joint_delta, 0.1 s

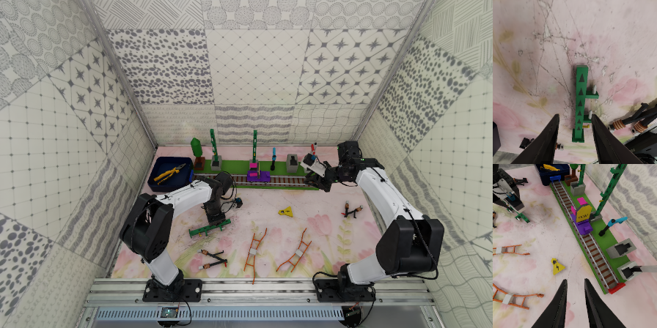R joints 1 86 74 -52 -36 -58, 348 -199 209, 35 60 -72, 90 -43 8, 26. L joints -30 97 63 -56 -4 39, 252 174 60, 2 5 -100, -93 -36 -3, 46. Camera -135 44 878, 64 0 -76, 0 -100 0

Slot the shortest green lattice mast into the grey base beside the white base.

R500500500500500500499 L504489481499510511501
